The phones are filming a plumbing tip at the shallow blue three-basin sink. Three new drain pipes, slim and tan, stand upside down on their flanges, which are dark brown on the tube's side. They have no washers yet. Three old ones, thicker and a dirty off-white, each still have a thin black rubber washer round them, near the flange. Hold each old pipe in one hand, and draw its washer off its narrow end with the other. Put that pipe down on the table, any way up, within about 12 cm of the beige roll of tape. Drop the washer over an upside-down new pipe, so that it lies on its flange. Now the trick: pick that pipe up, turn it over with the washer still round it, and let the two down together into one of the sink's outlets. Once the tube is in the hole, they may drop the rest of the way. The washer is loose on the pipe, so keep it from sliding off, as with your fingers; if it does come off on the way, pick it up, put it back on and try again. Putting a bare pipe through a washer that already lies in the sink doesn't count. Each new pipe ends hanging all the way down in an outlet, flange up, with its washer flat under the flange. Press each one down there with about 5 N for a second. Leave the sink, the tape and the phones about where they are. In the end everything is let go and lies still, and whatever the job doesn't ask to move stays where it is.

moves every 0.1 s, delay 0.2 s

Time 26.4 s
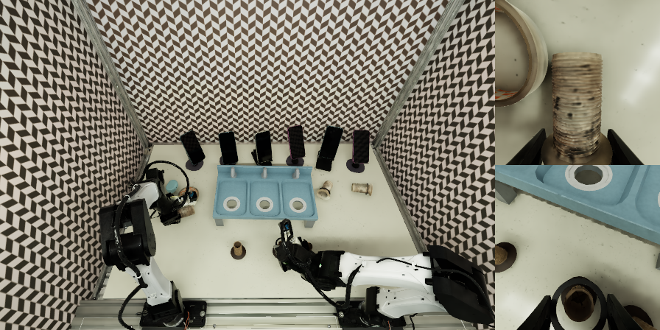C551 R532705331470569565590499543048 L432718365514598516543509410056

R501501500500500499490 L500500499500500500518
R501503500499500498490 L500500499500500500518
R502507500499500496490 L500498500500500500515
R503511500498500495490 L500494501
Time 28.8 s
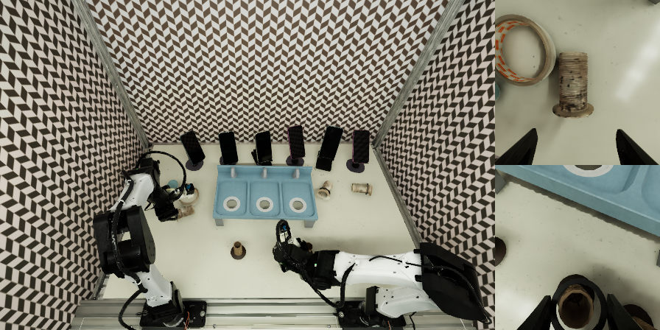C551 R533709331474572564590495543048 L432703364514598514543507410073

L499497500
hold
hold
hold
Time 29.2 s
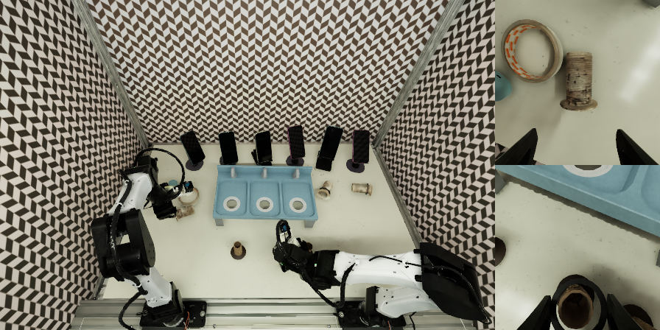C551 R533709331474572564590495543048 L432701364514598516542509410073

hold
R500501499500499500515
R500501499500499500515
R500501499500500500512
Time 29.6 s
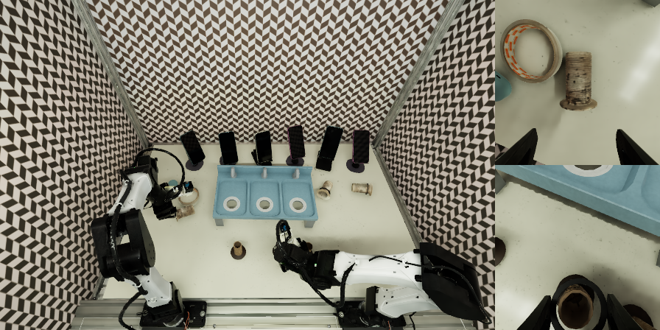C551 R533709331474572564590495543050 L432701364514598516542509410073

hold
hold
hold
hold
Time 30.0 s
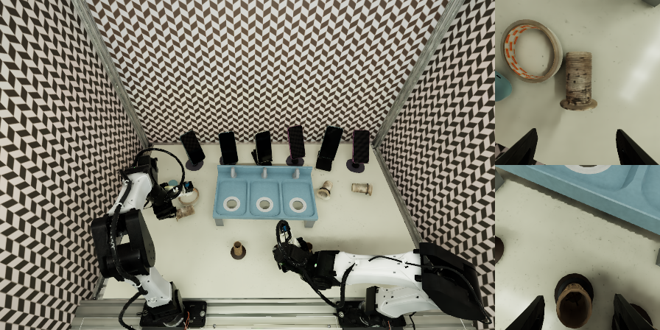C551 R533709331474572564590494543062 L432701364514598516542509410073

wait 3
R500499501500500500460 L505498501499498498481
R500499501500500501460 L510496502497496497481
R499499500500500501467 L523489504494491493489
R500500499500499500481 L534486503490486489500
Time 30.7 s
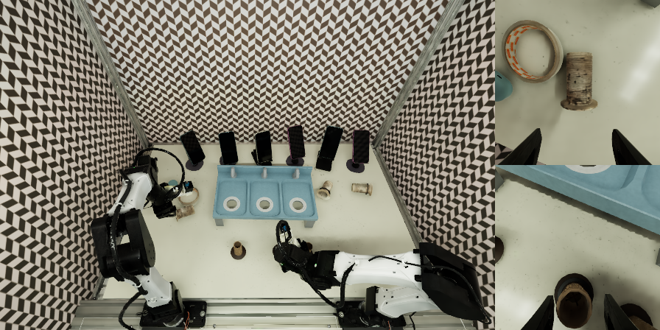C551 R533709331474572564590495543036 L432700364514598517543509410060

R500499500500499500481 L545486501486483486500
R500498500500500500481 L548487498483481484500
R500498499 L537492494484484487500
R499487501 L536492493484483487500
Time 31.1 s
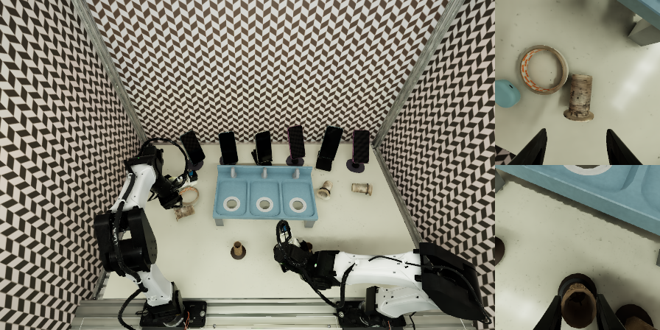C551 R533709331474572564590495542029 L442693369522597515554501416055

R499476503501500502490 L539490494483482486500
R498474504 L534492495485485488500
R497463508502500505490 L534492496486486489500
R498458511503501506490 L533493494486486489500
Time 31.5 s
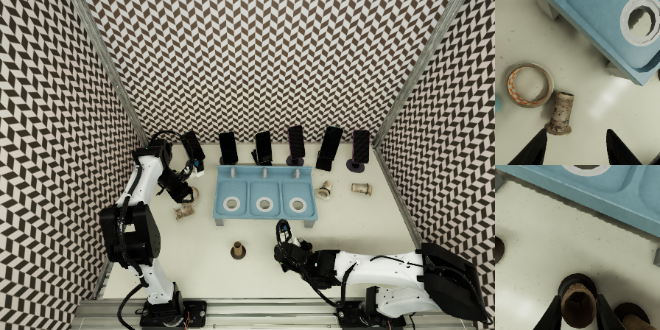C551 R533707331474572564590495542029 L450689370530595510564488424055

R498452512504501507490 L535491496485486489500
R499449512505500509490 L537490498485485488500
R501449512505500509490 L537490498485485488500
R504450513505500509490 L536490497485485488500
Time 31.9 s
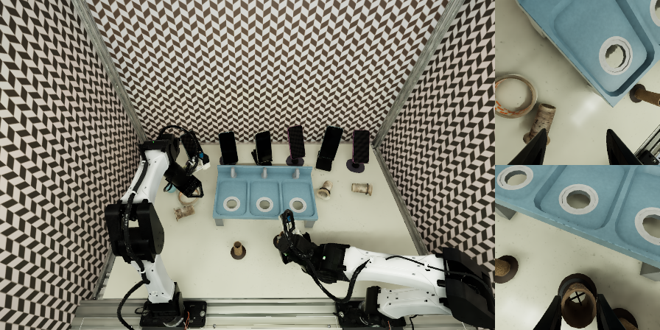C551 R533696335471568568592499540029 L459684371539592507570475433055

R501463508503499507490 L527495496487489491500
R500462508504499508490 L529494497487488490500
R501460509505500509490 L532492499486487489500
R501457511505500510490 L534492500486487489500
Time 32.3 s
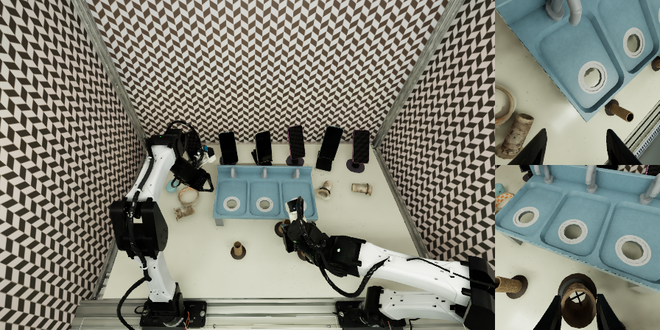C551 R535684339468561572593504537029 L467680372547588505575463445055

R496457518507501515490 L540488501486486488500
R491462523507502518490 L543486501484484487500
R488471520506501516490 L535490501486486489500
R484472524508502519490 L537489503486485488500
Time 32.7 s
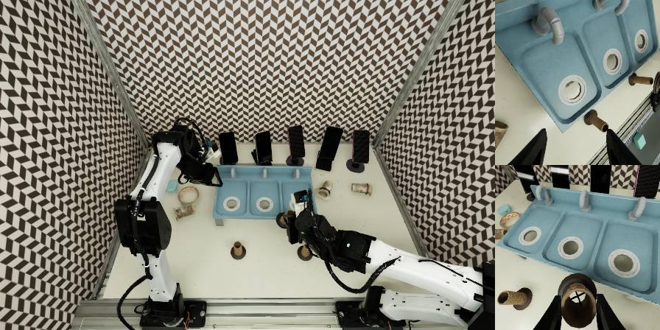C551 R536676344466555576594510534029 L476675373555583504576451458055

R481473529509502521490 L539488504485484487500
R483476526508502520490 L534490505488487489500
R486476527509502521490 L538487507488486487500
R487474528510502523490 L540486508487484487500
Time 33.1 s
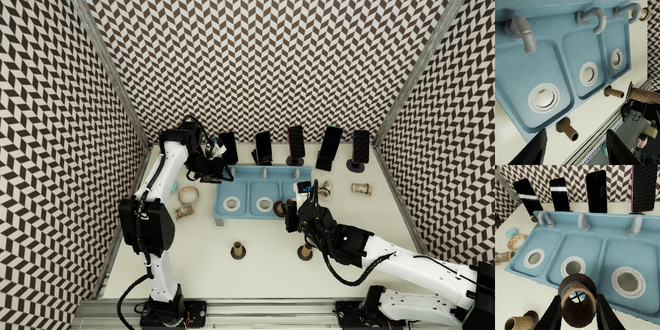C551 R535672352464547581593520530029 L486670373563577503575440475055

R489476525509501521490 L534489507489487489500
R492474527511502522490 L538485508489486488500
R493470527513502524490 L540482509488485486500
R494472523512501521490 L534484508490487488500
